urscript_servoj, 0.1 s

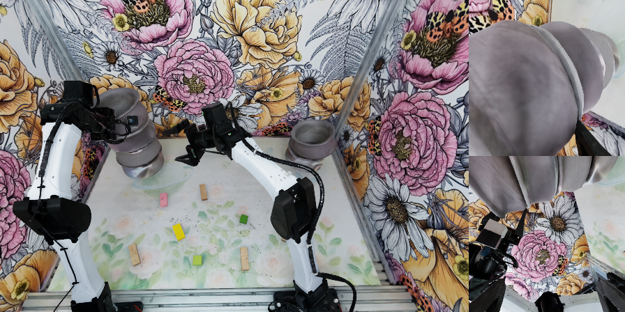R joints 32 119 118 -29 -45 87, 411 96 316, 14 93 -35, -37 -28 -89, 93. L joints 3 120 140 -70 5 89, 514 311 314, 65 -5 -76, -76 -6 -65, 54. Camera -121 -67 862, 66 -4 -75, -6 -100 0
servoj([0.5628, 2.0829, 2.0646, -0.5033, -0.7818, 1.5194]) # right
rq_move(0) # right
servoj([0.0444, 2.0861, 2.4401, -1.2193, 0.0804, 1.5465]) # left
rq_move(107) # left

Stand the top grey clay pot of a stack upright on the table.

servoj([0.0465, 2.0893, 2.4406, -1.2174, 0.0871, 1.5414]) # left
rq_move(92) # left
